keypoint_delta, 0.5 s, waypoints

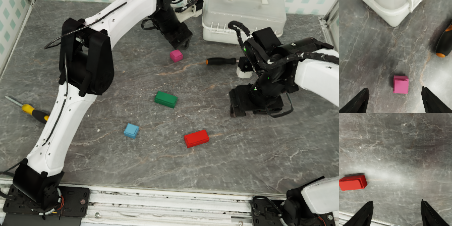R 216 598 354, -9 99 11, 98 7 17, 67. L 45 622 634, 34 90 26, 57 3 -82, 75. Camera 700, 3 87 50, 100 -3 0

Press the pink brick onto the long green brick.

R500499499495499501504500503 L501506498494502493501506487
